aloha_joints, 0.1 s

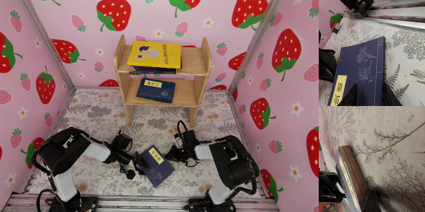R joints 19 95 30 1 -41 31, 233 -109 11, 10 73 -68, 0 -68 -73, 0. L joints -37 107 34 14 57 99, 159 2 24, -30 -84 -46, -57 54 -62, 40. Camera -120 -62 872, 64 0 -77, 1 -100 1
[-0.654, 1.871, 0.600, 0.236, 0.993, 1.727, 0.42, 0.338, 1.652, 0.516, 0.012, -0.715, 0.543, 0.00]

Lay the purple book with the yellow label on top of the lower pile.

[-0.681, 1.796, 0.554, 0.291, 0.845, 1.930, 0.42, 0.353, 1.649, 0.499, -0.017, -0.793, 0.543, 0.00]
